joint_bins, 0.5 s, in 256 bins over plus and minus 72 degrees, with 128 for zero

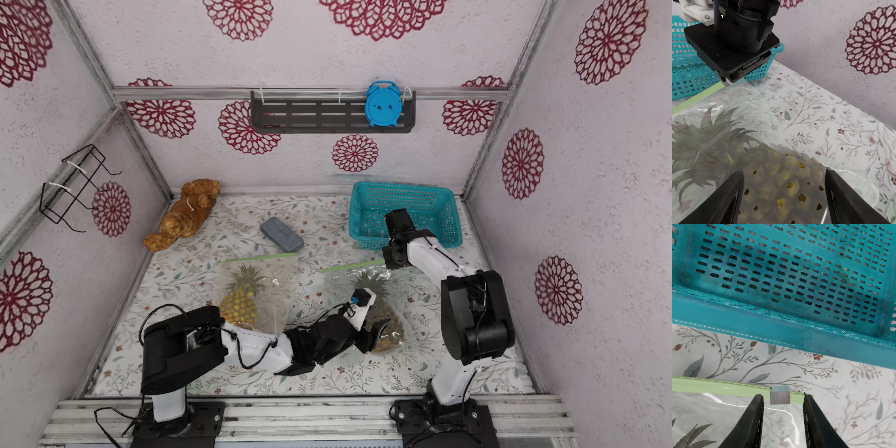R joints 11 99 68 -36 12 0, 399 -262 88, 44 -14 -89, 11 -97 20, 29. L joints -72 109 52 39 -19 -19, 205 -169 125, 57 -77 -29, -75 -63 20, 61. Camera -133 -62 883, 64 -1 -76, -1 -100 0

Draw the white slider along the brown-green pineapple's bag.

128 125 131 122 128 128 82 128 124 130 122 128 128 170
